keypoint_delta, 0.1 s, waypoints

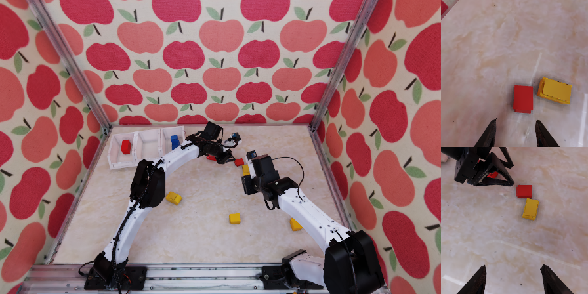R 112 741 447, -20 77 61, 95 2 30, 58. L 42 806 618, 65 72 26, 35 2 -94, 44. Camera 873, -1 77 64, 100 1 0

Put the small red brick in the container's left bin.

R501500500503500501494500499 L511511500502498483508500494
